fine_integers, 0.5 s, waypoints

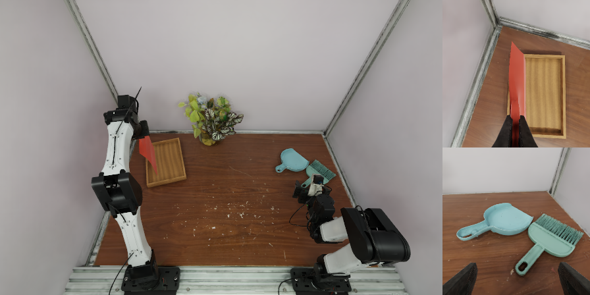R 347 -334 93, 95 -15 -28, -15 -99 2, 88. L 510 411 240, 50 18 -85, 30 -95 -2, 8. Camera -107 52 893, 64 0 -77, 0 -100 0
34707,-33382,9262,24238,-1661,18236,8776,50958,41095,24049,-28933,-4298,-8173,833

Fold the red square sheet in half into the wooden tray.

34709,-33384,9274,24233,-1664,18242,8780,52620,38571,17247,-29287,-3712,-8622,0
